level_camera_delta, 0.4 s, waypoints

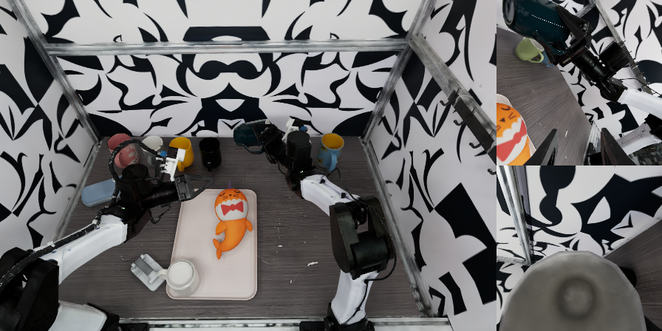R 38 656 645, -57 15 81, 35 93 8, 83. L -108 641 452, 92 9 37, 28 -82 -49, 44. Camera 897, 0 78 62, 100 0 0

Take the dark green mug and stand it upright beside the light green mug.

R506526533490497455483 L467564454513523536501
